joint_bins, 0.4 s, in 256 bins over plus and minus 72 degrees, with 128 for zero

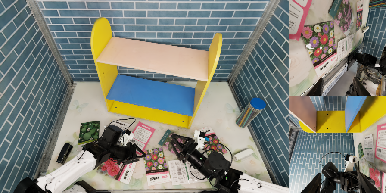R joints 59 40 10 28 15 90, 191 -72 216, 72 70 -1, 0 -2 -100, 58. L joints -31 62 29 -19 42 -51, 158 74 114, 3 -81 -58, 5 -58 81, 49. Camera -123 61 882, 64 -1 -77, -1 -100 1

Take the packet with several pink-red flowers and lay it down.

128 128 128 128 128 128 159 128 128 128 128 128 128 135
